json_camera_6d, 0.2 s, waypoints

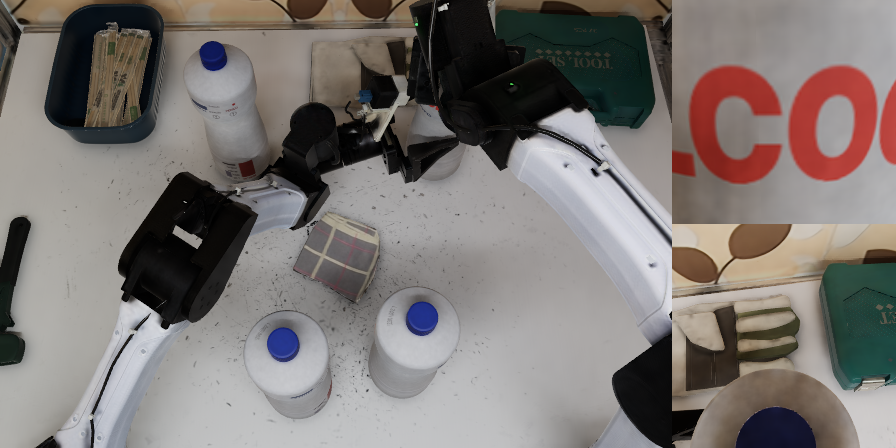R 150 -193 735, 15 -45 88, 99 13 -10, 69. L 139 -150 854, 95 -31 0, 28 87 -40, 90. Camera 854, -1 -40 -92
{"right": {"position": [0.150, -0.193, 0.735], "rotation": [0.073, -0.885, -0.460, 0.987, 0.131, -0.096], "gripper": 0.069}, "left": {"position": [0.139, -0.150, 0.854], "rotation": [-0.123, -0.377, -0.918, 0.284, 0.873, -0.396], "gripper": 0.090}}

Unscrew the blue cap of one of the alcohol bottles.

{"right": {"position": [0.146, -0.199, 0.742], "rotation": [0.070, -0.887, -0.457, 0.991, 0.115, -0.071], "gripper": 0.069}, "left": {"position": [0.147, -0.156, 0.857], "rotation": [-0.139, -0.375, -0.916, 0.309, 0.863, -0.400], "gripper": 0.090}}
